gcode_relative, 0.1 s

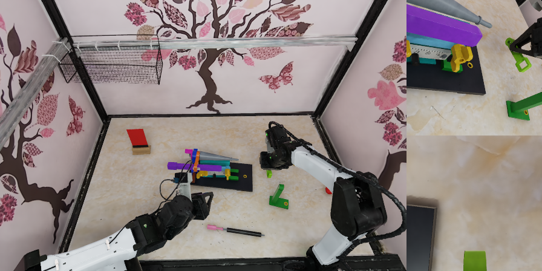R 376 -213 93, 37 4 -93, -2 -100 -5, 12. L 199 53 188, 70 -58 -43, -27 -76 59, 38. Camera -126 64 894, 64 -1 -77, -3 -100 0

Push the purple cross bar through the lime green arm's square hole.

T1 G91 G1 X-3.2 Y18.5 Z10.9 A0.1 B0.3 C0.2 S0.0
T2 G91 G1 X0.0 Y0.0 Z0.0 A0.0 B0.0 C0.0 S37.7
